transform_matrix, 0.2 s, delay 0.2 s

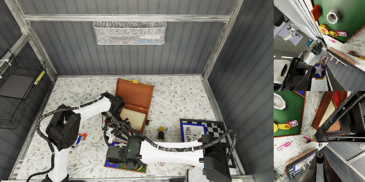R 172 -75 166, 71 -19 -67, 70 23 68, 17. L 188 -20 139, -65 -63 -43, 73 -35 -59, 33. Camera -122 -49 882, 63 -1 -77, -2 -100 0
right matrix: -0.031 0.699 0.714 0.172 0.954 0.235 -0.188 -0.075 -0.299 0.675 -0.674 0.166; gripper: 0.017
left matrix: -0.226 0.726 -0.650 0.188 0.695 -0.348 -0.630 -0.020 -0.683 -0.594 -0.425 0.139; gripper: 0.033

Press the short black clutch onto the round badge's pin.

right matrix: -0.033 0.690 0.723 0.175 0.956 0.233 -0.179 -0.069 -0.292 0.685 -0.668 0.168; gripper: 0.000
left matrix: -0.225 0.726 -0.650 0.188 0.694 -0.349 -0.630 -0.020 -0.684 -0.593 -0.425 0.139; gripper: 0.000
